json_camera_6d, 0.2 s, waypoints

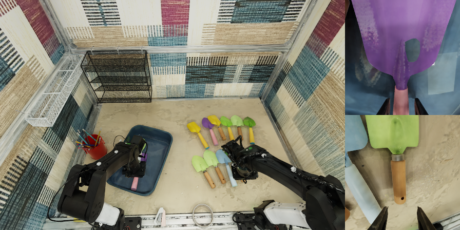R 336 282 821, 32 52 79, 95 -15 -28, 41. L -176 297 864, 0 66 75, 100 3 -3, 34. Camera 876, -1 -64 -77
{"right": {"position": [0.336, 0.282, 0.821], "rotation": [0.028, -0.843, 0.537, 0.947, -0.149, -0.283], "gripper": 0.041}, "left": {"position": [-0.176, 0.297, 0.864], "rotation": [0.047, -0.751, 0.658, 0.999, 0.035, -0.031], "gripper": 0.034}}

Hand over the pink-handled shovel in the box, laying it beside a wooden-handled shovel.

{"right": {"position": [0.330, 0.275, 0.809], "rotation": [0.029, -0.846, 0.533, 0.951, -0.140, -0.274], "gripper": 0.042}, "left": {"position": [-0.177, 0.298, 0.869], "rotation": [0.037, -0.758, 0.651, 0.999, 0.024, -0.029], "gripper": 0.033}}
